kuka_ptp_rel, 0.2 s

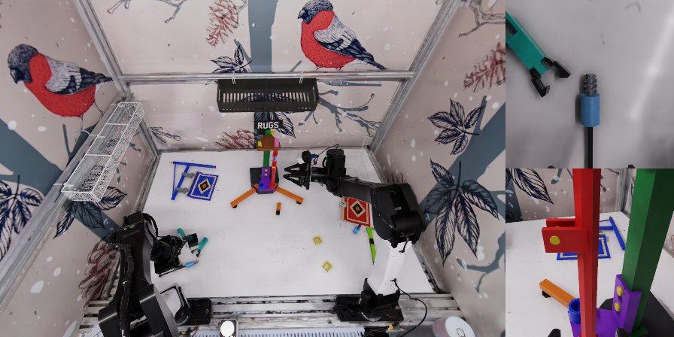R joints 10 113 67 22 -64 -21, 437 -75 181, 24 96 -16, 97 -24 0, 30. L joints 27 62 39 -69 19 98, 145 319 87, 10 -29 -95, -94 -33 0, 35. Camera -126 65 876, 65 -1 -76, -2 -100 -1

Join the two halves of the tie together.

R: GRIP(30.4)
L: PTP_REL {A1 -1.41, A2 0.59, A3 -2.29, A4 3.32, A5 -0.05, A6 -1.51}
L: GRIP(36.6)
